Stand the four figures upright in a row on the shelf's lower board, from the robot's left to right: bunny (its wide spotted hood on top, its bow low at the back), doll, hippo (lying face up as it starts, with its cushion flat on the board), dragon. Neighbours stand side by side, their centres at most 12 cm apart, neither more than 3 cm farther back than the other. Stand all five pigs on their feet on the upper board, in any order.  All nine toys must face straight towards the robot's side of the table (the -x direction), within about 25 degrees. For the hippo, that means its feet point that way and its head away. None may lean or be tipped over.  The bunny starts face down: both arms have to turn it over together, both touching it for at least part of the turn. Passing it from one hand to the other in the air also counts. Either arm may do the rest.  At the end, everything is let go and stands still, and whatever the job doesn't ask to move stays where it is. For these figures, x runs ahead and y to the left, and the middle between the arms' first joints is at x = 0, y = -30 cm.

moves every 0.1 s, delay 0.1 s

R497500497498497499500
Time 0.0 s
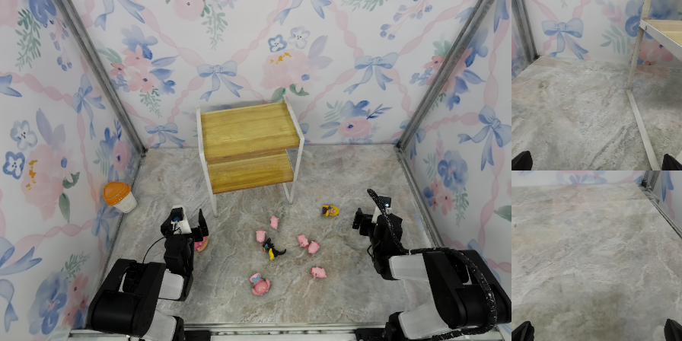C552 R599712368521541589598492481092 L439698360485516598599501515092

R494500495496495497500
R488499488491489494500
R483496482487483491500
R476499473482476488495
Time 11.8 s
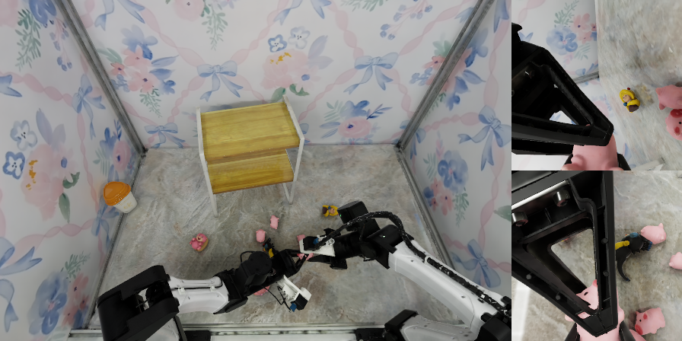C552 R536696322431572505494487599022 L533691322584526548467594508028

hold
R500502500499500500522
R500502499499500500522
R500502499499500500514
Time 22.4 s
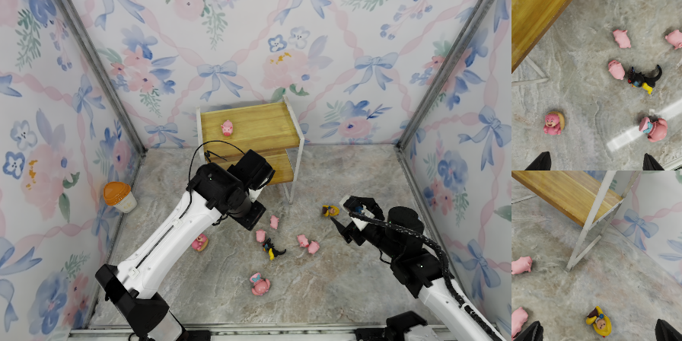C552 R559674349451538579569461561079 L491663339507595531578514439068

L530557464483516506505
L530557465485515505500
L531560469486514504500
L533561472488513503500
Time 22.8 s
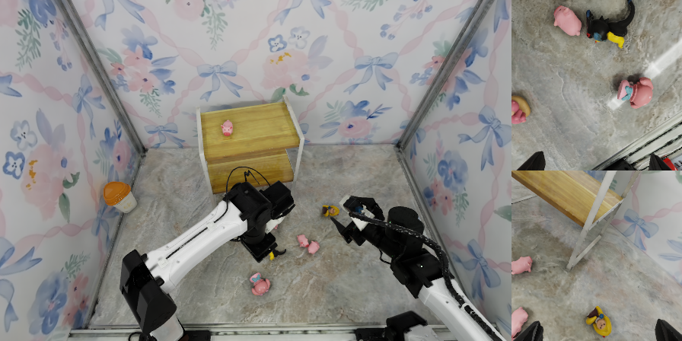C552 R559674349451538579569461561079 L496683324496600506564507424075

L529560477490511502500
L524558479492509502500
L516544486495506500500
L511532492498504499500
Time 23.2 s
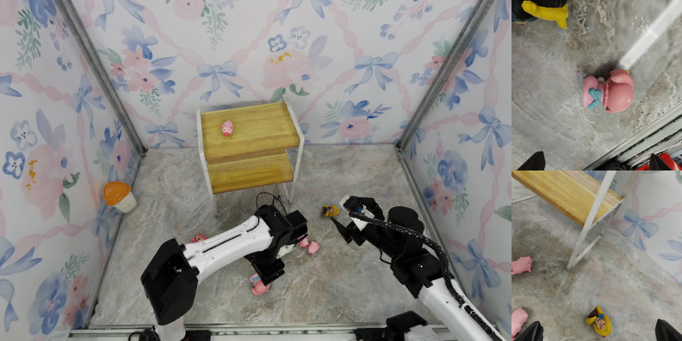C552 R559674349451538579569461561079 L500703313484598491555501417075

L511517499501502496500
L512508503503502495500
L513504504503502494500
L513503504503502495500
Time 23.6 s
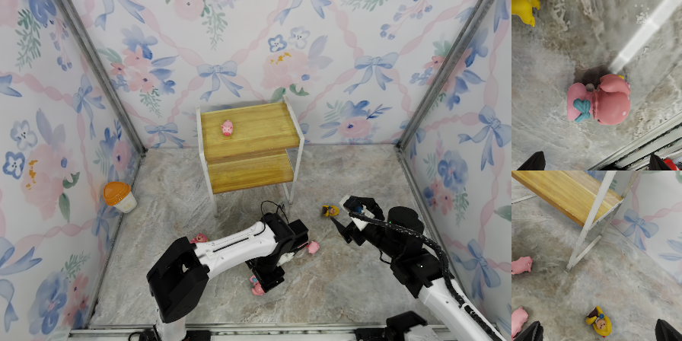C552 R559674349451538579569461561079 L500708311482598488554500416075

L511503504503501495500
L511503504503501495500
L509503503502501496500
L507501502501501497500
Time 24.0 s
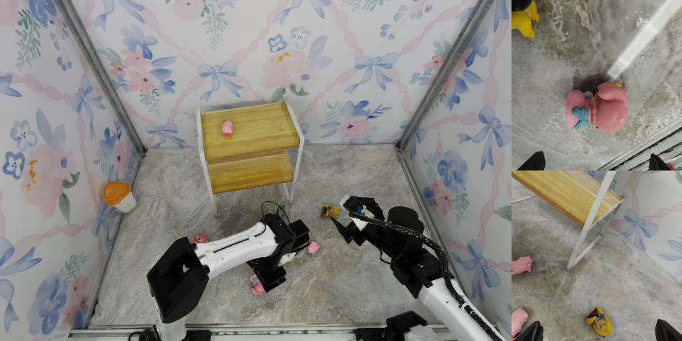C552 R559674349451538579569461561079 L501709312485598490553500415075

L504500501
hold
hold
hold
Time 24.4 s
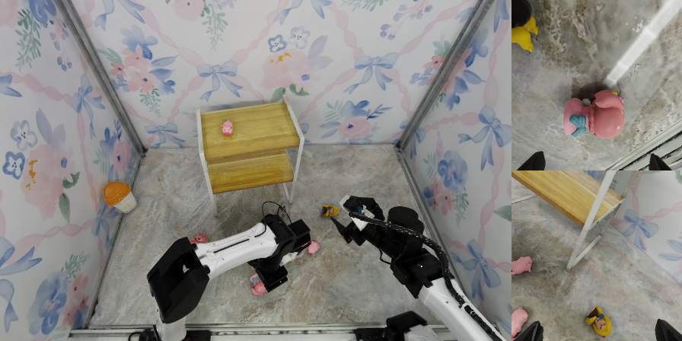C552 R559674349451538579569461561079 L503709312487599491553499415075

hold
L502507502502500499500
L504515504503500497500
L501524502502500498500
L498529501
